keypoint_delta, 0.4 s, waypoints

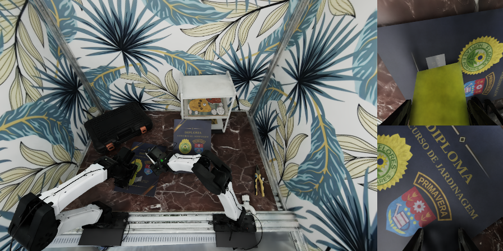R -163 875 397, -39 86 32, 67 2 74, 46. L -280 825 309, 8 98 19, 28 -20 94, 69. Camera 895, 2 78 63, 100 -3 0

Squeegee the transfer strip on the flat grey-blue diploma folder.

R507519495518511493512510486 L491499500487503488500497513
